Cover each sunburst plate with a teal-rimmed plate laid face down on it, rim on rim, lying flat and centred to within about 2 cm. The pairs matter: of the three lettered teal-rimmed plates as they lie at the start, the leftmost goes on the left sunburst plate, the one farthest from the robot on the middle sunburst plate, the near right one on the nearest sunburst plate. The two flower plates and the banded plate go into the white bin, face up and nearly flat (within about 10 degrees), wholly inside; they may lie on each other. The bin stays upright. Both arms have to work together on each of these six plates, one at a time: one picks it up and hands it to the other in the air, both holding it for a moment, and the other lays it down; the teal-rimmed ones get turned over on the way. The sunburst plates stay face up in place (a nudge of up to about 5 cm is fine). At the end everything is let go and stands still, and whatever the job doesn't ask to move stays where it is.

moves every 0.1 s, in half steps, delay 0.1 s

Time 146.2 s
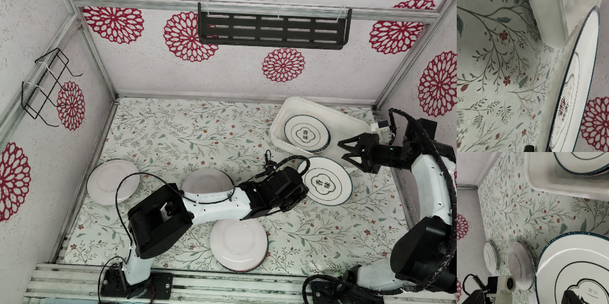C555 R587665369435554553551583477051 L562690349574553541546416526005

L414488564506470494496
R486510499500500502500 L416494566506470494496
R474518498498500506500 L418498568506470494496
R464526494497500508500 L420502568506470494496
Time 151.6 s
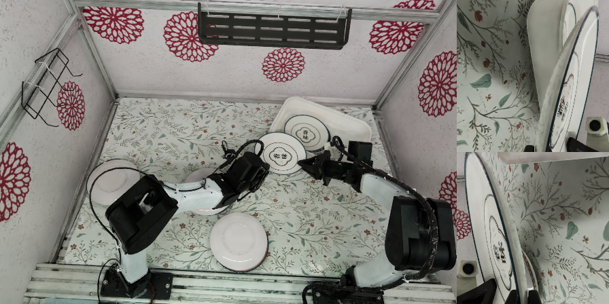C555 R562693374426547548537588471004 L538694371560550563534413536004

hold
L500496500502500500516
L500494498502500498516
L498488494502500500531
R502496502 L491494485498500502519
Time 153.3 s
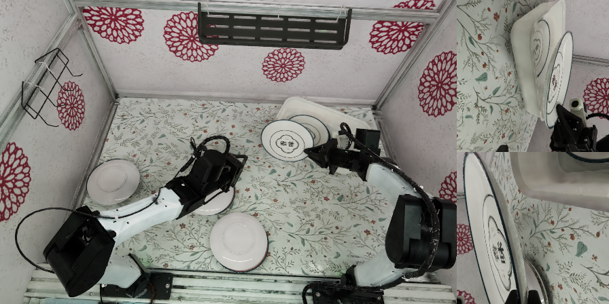C555 R569684384433549555537587468004 L513676365563542566528409531038

R568486562481532491496 L407538484489506515500
R570492563481532491496 L409538484489506515500
R572498563481534491496 L415540482489506515500
R575502565481536491496 L421538481487506513500
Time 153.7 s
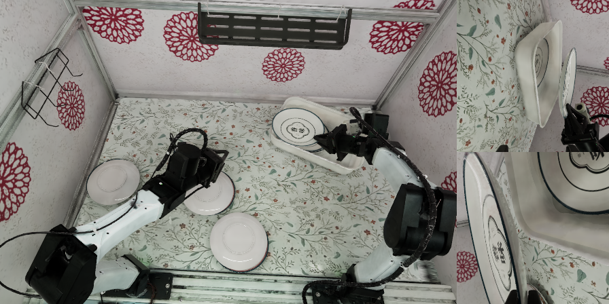C555 R579682395442555560536583458004 L499674367561542567528409531038

R574506563483536489496 L428540479487506513500
R564514564483540487496 L452544475487508511500
R558520564485546485496 L476550470485508511500
R541542543477540482496 L490552469485510511500
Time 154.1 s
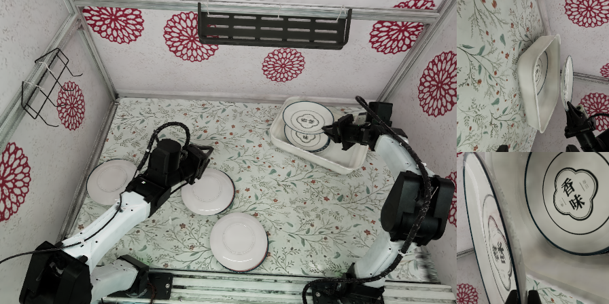C555 R588684405455563564533578447004 L492672368560542568528409531038

R528560526468534478496 L490552473487506511500
R511566513466520478496 L490548477487506511500
R502566506468510478496 L488546477489504509500
R508560501479508483496 L489538481491502509500
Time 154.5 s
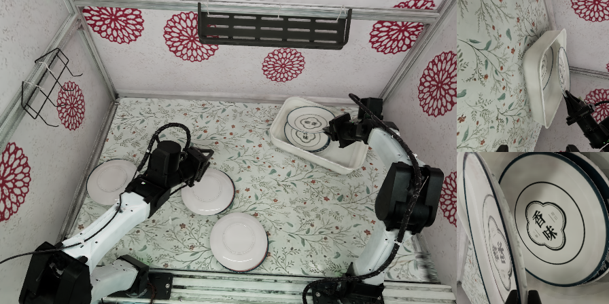C555 R590694409468575558534566433004 L491676366561546565531411534038

R512552499489506487496 L491524489494502504500
R510532499495506490496 L496508496
R508520501497504492496
R504518504495504492514
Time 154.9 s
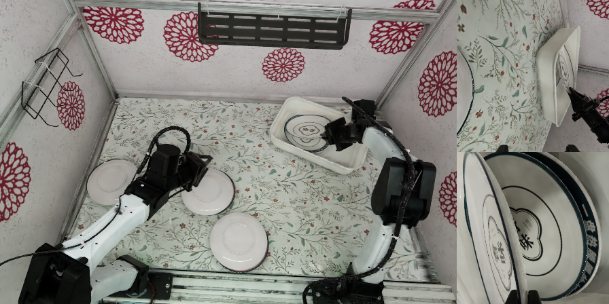C555 R591700408471579554536562430004 L490679364560549563533413536038

R504524504491504491511
R504534504487504489516
R502540504485502489507
R500542502485502487510
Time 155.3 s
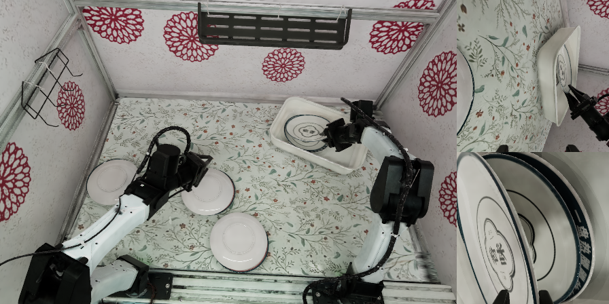C555 R591703409472581552537559428022 L490679364560549563533413536038

R500544500483502487506
R504522494487504491500
R507500489493504492500
R513478479496504496500
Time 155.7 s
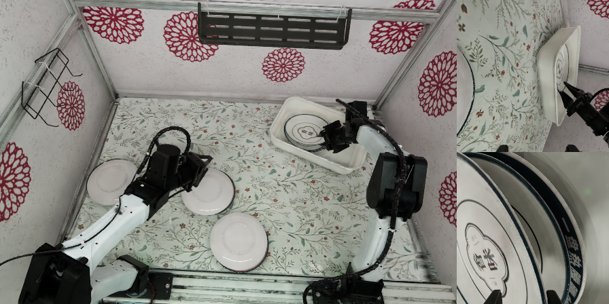C555 R591707409474584548538554425027 L490679364560549563533413536038

R516464469496504496500
R520452463496504496500
R517438459
R523432452
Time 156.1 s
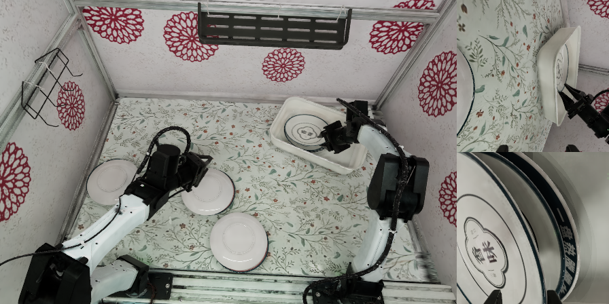C555 R591704407474584547539553425027 L490679364560549563533413536038

R525438448498506498500
R521458450494506498500
R521472450490506499500
R517482453488506499500
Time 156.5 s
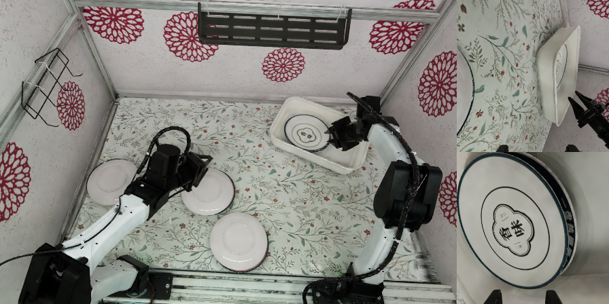C555 R594695403474583550538556427027 L490679364561549563533413536038

R517482453490506497500
R517478457492504497500
R515478459492504497500
R516482463492504497500
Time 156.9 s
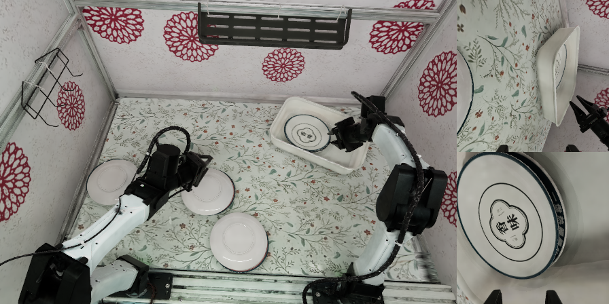C555 R595692400474583549538555426027 L490678364561549563533413536038

R516484463492506497500
R516480465494506496500
R514480467494506498500
R512486469494506498500
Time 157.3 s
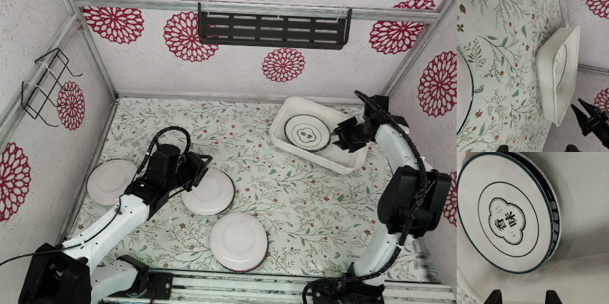C555 R596690399475584549538555426027 L490678364561549563533413536038

R510492471492504499500
R508496473492504497500
R508496475492504497500
R508494477494506496500
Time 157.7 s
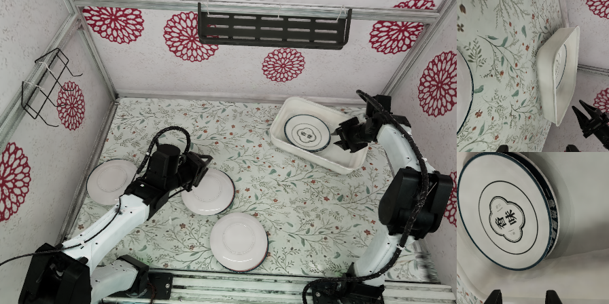C555 R596690398475584548538554425027 L490678364561549563533413536038

R508494477494506496500
R509494481496506496500
R509498485496504498500
R509506489496504498500
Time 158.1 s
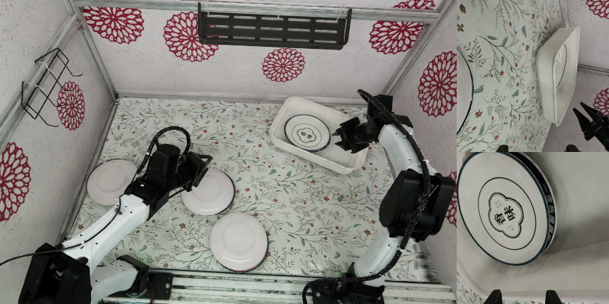C555 R596688396475584548538554425027 L490678364561549563533413536038

R506510496
R502508498
hold
hold
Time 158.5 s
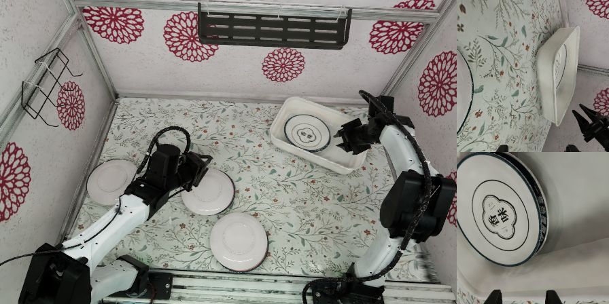C555 R598689395477585547537552423027 L490678364561549563533413536038

hold
hold
hold
hold
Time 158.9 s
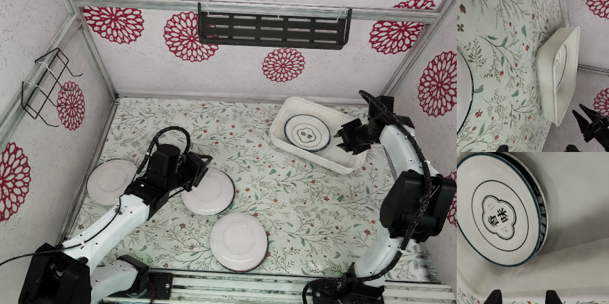C555 R598689395477585547537552423027 L490678364561549563533413536038

hold
hold
hold
hold
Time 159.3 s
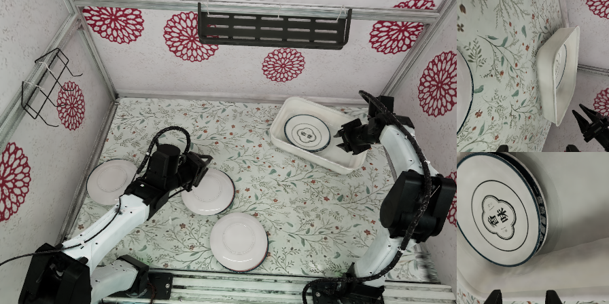C555 R598689395477585547537552423027 L490678364561549563533413536038

hold
hold
hold
hold
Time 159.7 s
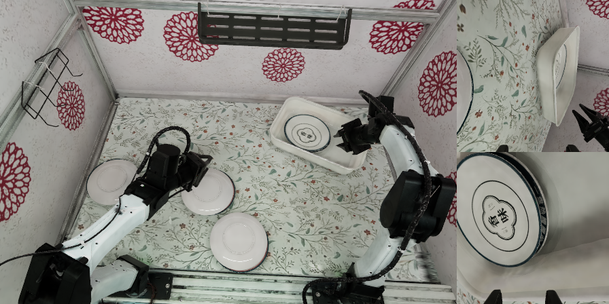C555 R598689395477585547537552423027 L490678364561549563533413536038

done
